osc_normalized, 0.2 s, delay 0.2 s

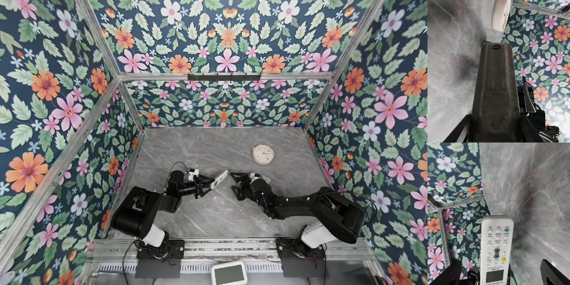R 277 -24 106, 67 65 -34, -36 -11 -93, 85. L 260 82 114, 29 -93 -21, 28 -12 95, 49. Camera -127 73 901, 64 0 -77, -1 -100 0

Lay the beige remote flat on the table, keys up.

[0.002, 0.002, 0.004, -0.002, -0.003, -0.001, -0.79, 0.002, 0.003, 0.000, -0.011, 0.020, 0.003, 0.87]
